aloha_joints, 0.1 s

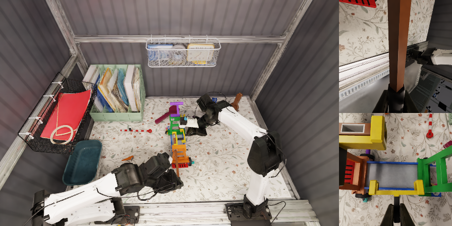R joints 25 111 97 -61 -32 -64, 342 -47 158, -4 57 -82, 100 7 0, 7. L joints -66 56 49 -40 14 -72, 77 26 197, 3 -71 -71, 3 -71 71, 17. Camera -107 67 894, 63 -1 -78, -2 -100 0
[-1.144, 0.981, 0.851, -0.697, 0.240, -1.265, 0.19, 0.431, 1.933, 1.692, -1.073, -0.557, -1.110, 0.08]

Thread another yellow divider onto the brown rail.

[-1.144, 0.981, 0.851, -0.697, 0.240, -1.265, 0.00, 0.454, 1.954, 1.744, -1.108, -0.644, -1.178, 0.00]
